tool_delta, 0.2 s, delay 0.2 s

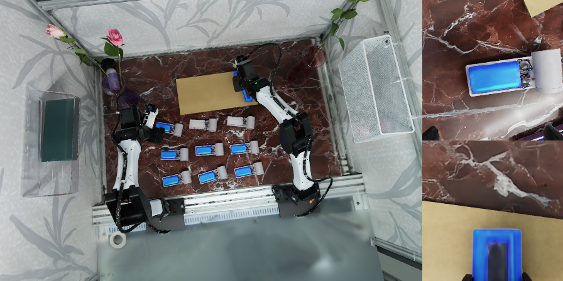R 136 1063 466, -16 85 51, 96 2 28, 37. L -251 1002 207, 17 94 30, 95 -8 -30, 85. Camera 1103, 0 99 16, 100 0 0

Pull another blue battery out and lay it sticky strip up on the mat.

R487500511498497499463 L491499497500495495501
